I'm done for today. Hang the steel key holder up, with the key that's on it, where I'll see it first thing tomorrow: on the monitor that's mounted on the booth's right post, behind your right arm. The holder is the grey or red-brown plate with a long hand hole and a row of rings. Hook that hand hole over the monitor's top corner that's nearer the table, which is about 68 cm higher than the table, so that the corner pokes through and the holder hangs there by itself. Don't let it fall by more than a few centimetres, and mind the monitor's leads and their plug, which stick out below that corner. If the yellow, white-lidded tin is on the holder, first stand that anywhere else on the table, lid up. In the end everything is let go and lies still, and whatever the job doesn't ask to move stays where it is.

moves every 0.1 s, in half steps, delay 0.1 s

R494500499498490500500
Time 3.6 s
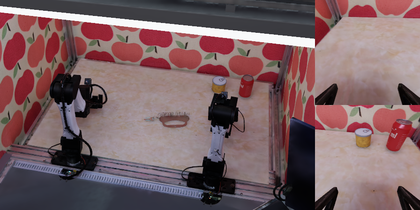C542 R579814602515536592599493487093 L415822633504544590600503494093

R487500499496482501500
R465500497490458502490
R444496497486436503490
R416488499484416501486
R393490496482400500491
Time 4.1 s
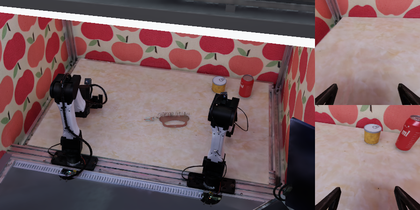C542 R576815602498541591600493505081 L415822633504544590600503494093

R372504484477392499487
R363514471473390497491
R359526462471390496487
R356538454466390495491
R360546445468390492487
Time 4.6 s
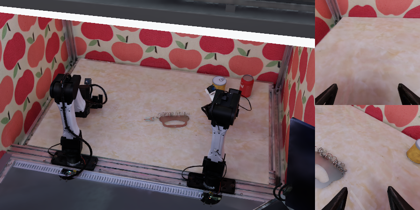C542 R557813606451551570578490562061 L415822633504544590600503494093

R369546439470392492491
R383548437473394489487
R394548434475394489491
R419544433478406490490
R439540433480416490494
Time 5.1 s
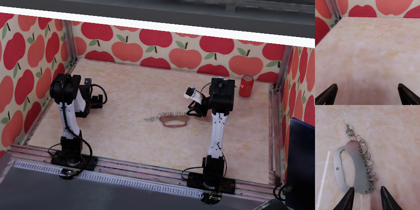C542 R534821605427565522522492597041 L415822633504544590600503494093

R466530436480438492495
R480520443480456494500
R489508449481474498500
R493502457482484500500
R493498465484492501500
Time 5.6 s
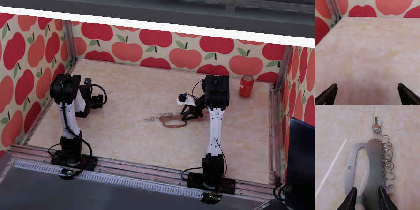C542 R529827601429570497489493599035 L415822633504544590600503494093

R492498469484494501500
R492498473482496504500
R490498473482498504500
R491498475484498503500
R494498479486500503500
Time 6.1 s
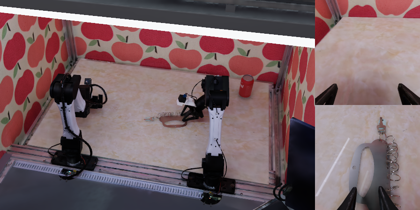C542 R528827599429570493486496599035 L415822633504544590600503494093

R495496485490500502500
R498498492
hold
hold
R499498504
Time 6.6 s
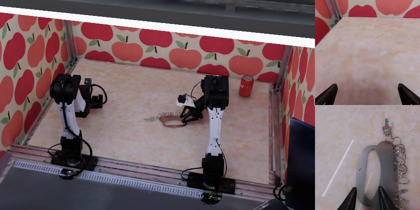C542 R528827596429570488485501599035 L415822633504544590600503494093

R499498504
hold
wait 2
R491502486
R481504469
R483514469
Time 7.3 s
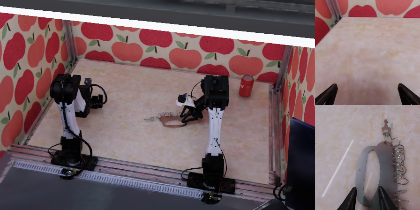C542 R527828596429569488485502599035 L415822633504544590600503494093

R489512486
R497506507512502500500
R500508510512504500500
R501514506508502500500
R501518506506502499500
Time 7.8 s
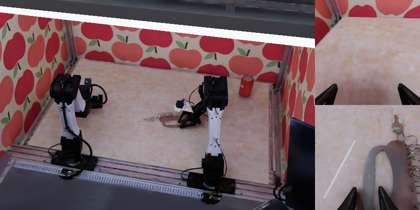C542 R525832592429569487485503599035 L415822633504544590600503494093

R501516504
R502520500
R501520496
R503520495
R503520495
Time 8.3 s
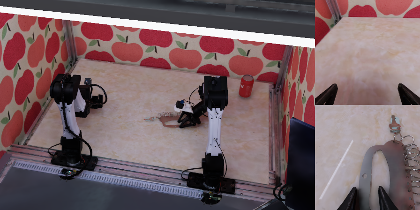C542 R525833593428568489485500599035 L415822633504544590600503494093

R505518495
R505516495
R505514495
R505514493
R507512494
R507512494499500496465
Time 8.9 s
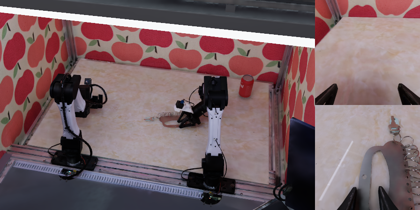C542 R525833593427568489485500599035 L415822633504544590600503494093

R507512494499500494465
R507512494499500494484
R507512494499500494484
R507512494499500494484
R507512494
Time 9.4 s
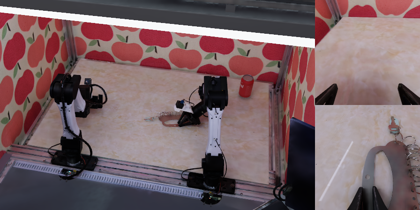C542 R524833593427567489486500599016 L415822633504544590600503494093

R507512494
R507512494501500494490
R507512494501500494490
R507512494501500494490
R507512494499498494490
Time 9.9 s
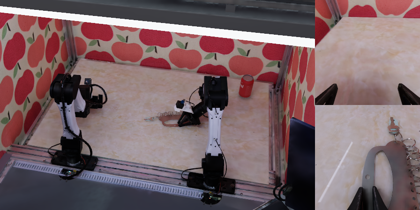C542 R524833593426567490486499599016 L415822633504544590600503494093

R507512494498498492490
R507512494498498492490
R507510494499498494490
R507510494499498494490
R507510494499498494490
R507510494499498494490
R507510494499498494490
R504496497499500496490
R500480502498502498490
R500452502499500496490
R500424502
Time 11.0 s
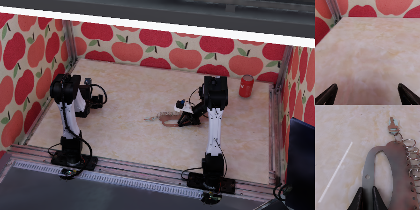C542 R524833593426567490486500599016 L415822633504544590600503494093

R505380505500504492490
R506340509504508489490
R522306526506536480490
R536296535507560474490
R549324541501588475490
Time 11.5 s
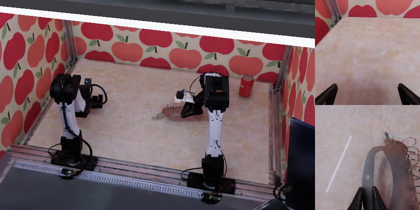C542 R529816596436577496494500600016 L415822633504544590600503494093

R559358549496604482490
R564390554497616495490
R569400567502622502490
R572390571517624511490
R574378570526622517490
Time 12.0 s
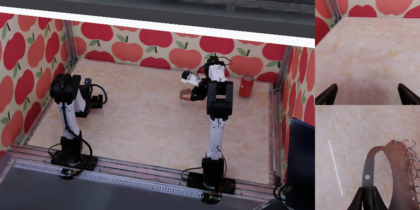C542 R541798603458587526554501584016 L415822633504544590600503494093

R581356567544618524490
R588336568558614525490
R598308557576606521490
R602280550590596518490
R605256531602582509490
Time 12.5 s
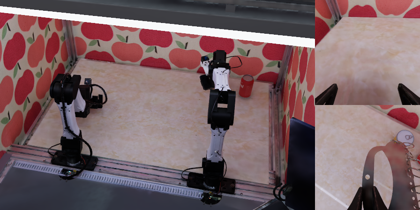C542 R557784610484580558594495534016 L415822633504544590600503494093

R603238513606572500490
R593228487607560492490
R585222466607552486490
R575224437602544479490
R566226415599540473490
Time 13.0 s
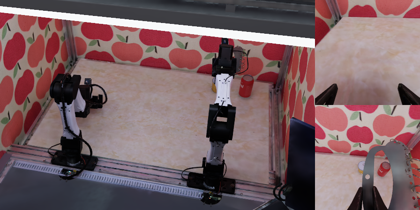C542 R577748610523539589597488480016 L415822633504544590600503494093

R555230391594538468490
R545232372591538465490
R534240350584538460490
R527246333581538457490
R516252313576542454490
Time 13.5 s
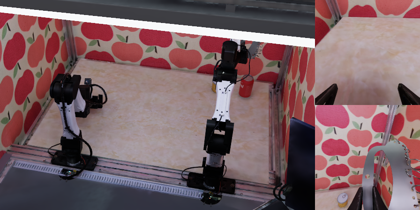C542 R587717595547501588588486454016 L415822633504544590600503494093

R508256294574544452490
R497270278567548451490
R492288265561550451490
R484312254551556451490
R479332249543560452490
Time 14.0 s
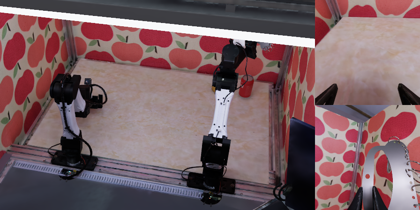C542 R592684563566460564564484424016 L415822633504544590600503494093

R469356245536566456490
R463372234530570459490
R458398237521576465490
R455418236514580470490
R447442235510582478490
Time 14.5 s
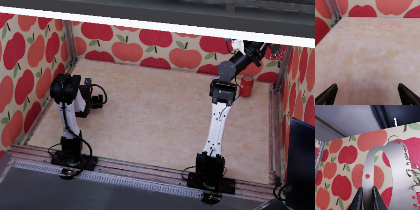C542 R590664522575439526522486404016 L415822633504544590600503494093

R442460238507580484490
R439482235505582493490
R434498234504580501490
R434522242506574509490
R432538251507568515490
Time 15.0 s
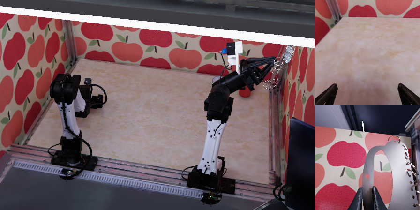C542 R583661481578438489475486404016 L415822633504544590600503494093

R437548286505556515490
R441550316505546515490
R453540363504534511490
R460528396503526505490
R467514427500516500490
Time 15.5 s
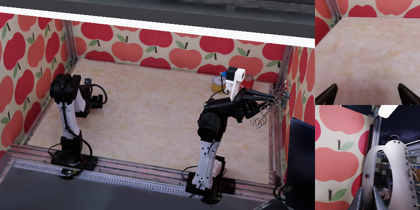C542 R576670452579449465452485414016 L415822633504544590600503494093

R470506445499512494490
R469500451500508492490
R470498453500508490490
R470498453502506489490
R470496455501506487490
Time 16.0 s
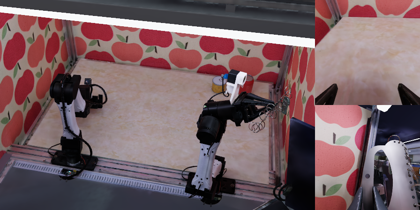C542 R576672449580453462449482416016 L415822633504544590600503494093

R473496459501504487490
R481492475498504490490
R491490494494502493490
R498490511493502497490
R503494514494500499490
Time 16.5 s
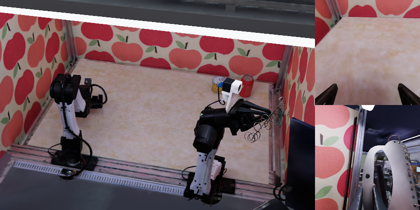C542 R571672441576450458446488417016 L415822633504544590600503494093

R505496513
R504498509
R503500505
R503500504
hold
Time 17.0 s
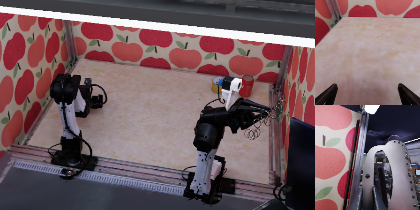C542 R571672442576449459446486417016 L415822633504544590600503494093

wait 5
R506500499
R507498494503496504490
R515496485506492507490
R524492479506488509490
R534494479505482513490
R543494489499480516490
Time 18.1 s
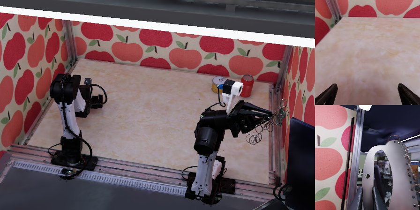C542 R572671437577451459449490415016 L415822633504544590600503494093

R544498497493482516490
R548500506489482515490
R547502511487482515490
R542506506487484515490
R539518500489484515490
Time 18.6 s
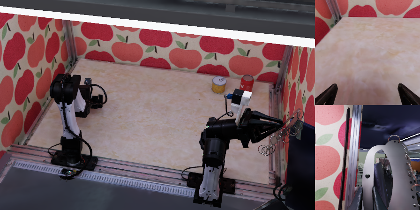C542 R577671430582454467458490410016 L415822633504544590600503494093

R540532494493484514490
R533544493499488513490
R519552482504492509490
R503544477505498503490
R499532476506500501490
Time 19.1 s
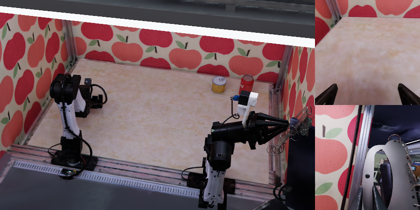C542 R582674432586456475464482408016 L415822633504544590600503494093

R500522482506500501490
R501516485
R501514485
R501514485
R501514485
